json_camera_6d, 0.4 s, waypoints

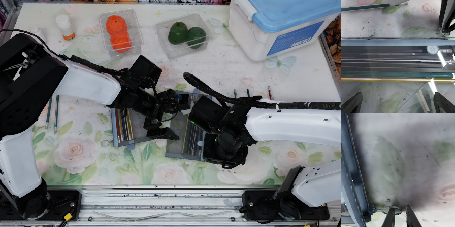R 129 125 723, -2 47 88, 99 16 -6, 15. L 18 27 766, 71 44 55, -17 86 -47, 90. Camera 704, 2 -48 -88
{"right": {"position": [0.129, 0.125, 0.723], "rotation": [0.167, -0.866, 0.471, 0.986, 0.158, -0.057], "gripper": 0.015}, "left": {"position": [0.018, 0.027, 0.766], "rotation": [0.685, -0.245, -0.686, -0.165, 0.864, -0.475], "gripper": 0.090}}

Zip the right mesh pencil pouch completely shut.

{"right": {"position": [0.131, 0.125, 0.723], "rotation": [0.168, -0.864, 0.475, 0.986, 0.156, -0.064], "gripper": 0.000}, "left": {"position": [0.011, 0.035, 0.777], "rotation": [0.715, -0.238, -0.657, -0.157, 0.861, -0.484], "gripper": 0.090}}
